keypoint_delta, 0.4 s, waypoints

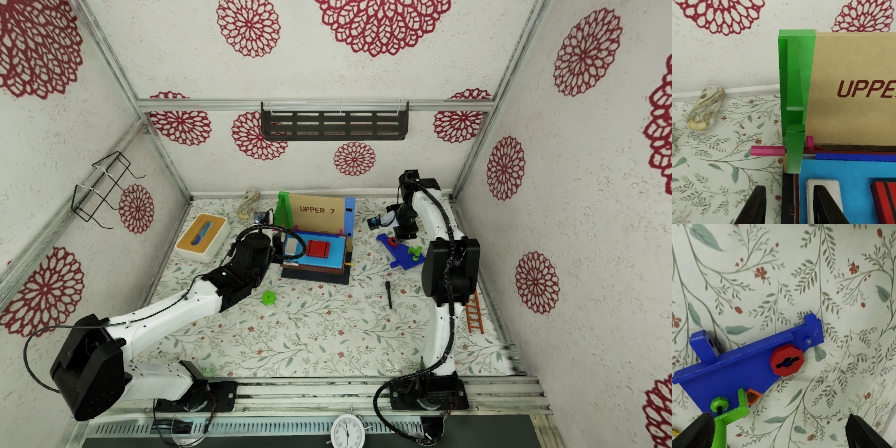R 198 742 592, -12 97 22, -19 -24 95, 76. L -182 647 498, 10 34 93, 99 1 -11, 28. Camera 879, 0 77 64, 100 0 0

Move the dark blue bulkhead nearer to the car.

R486548534583482464542525467 L500500500504500500495500501
